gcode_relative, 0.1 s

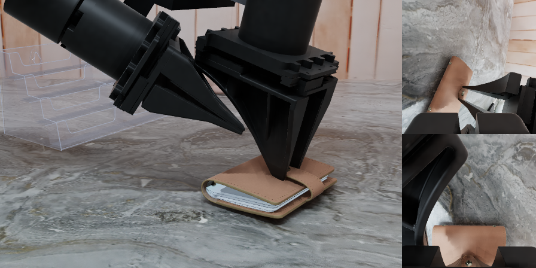R 235 -125 33, 14 20 -97, 79 -61 -1, 18. L 217 -75 72, 5 -84 -55, 2 -55 84, 0. Camera -190 -52 187, 96 0 -29, 0 -100 0

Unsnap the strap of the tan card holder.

T1 G91 G1 X0.0 Y0.0 Z0.0 A0.0 B0.0 C0.0 S0.0
